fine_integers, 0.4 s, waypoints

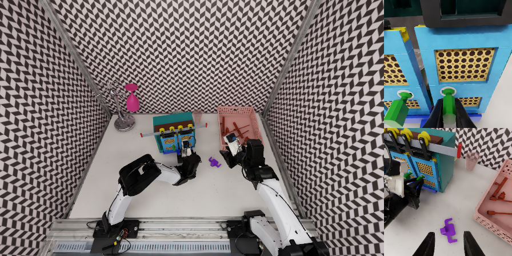R 296 -201 207, 70 51 -50, 58 -81 0, 36. L 396 2 89, 97 21 -15, 20 -98 -4, 12. Camera -119 -55 878, 64 1 -77, 0 -100 -1
29610,-20110,20686,-23635,-7616,-13660,3556,39609,193,8934,-22525,-1913,-19373,1208

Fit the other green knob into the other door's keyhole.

29595,-20113,20671,-23655,-7591,-13636,3616,40089,453,8926,-22403,-1178,-18930,0
